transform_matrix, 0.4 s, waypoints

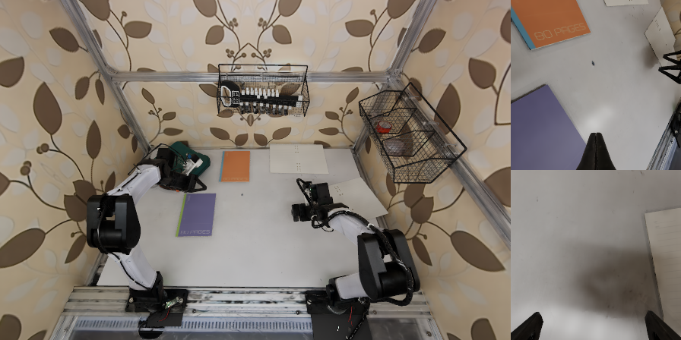R 323 -231 55, 50 18 -85, 18 -98 -10, 92. L 378 180 142, 18 -70 -69, -44 -68 58, 0. Camera -142 -38 884, 64 1 -77, 1 -100 -1
right matrix: 0.846 0.182 0.501 0.323 0.103 -0.978 0.181 -0.231 0.522 -0.101 -0.847 0.055; gripper: 0.092
left matrix: 0.880 -0.439 0.183 0.378 -0.196 -0.685 -0.702 0.180 0.433 0.581 -0.689 0.142; gripper: 0.000

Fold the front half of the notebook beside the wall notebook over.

right matrix: 0.836 0.261 0.482 0.338 0.229 -0.965 0.126 -0.281 0.498 0.005 -0.867 0.063; gripper: 0.093
left matrix: 0.897 -0.439 0.062 0.374 -0.245 -0.607 -0.756 0.157 0.369 0.663 -0.651 0.135
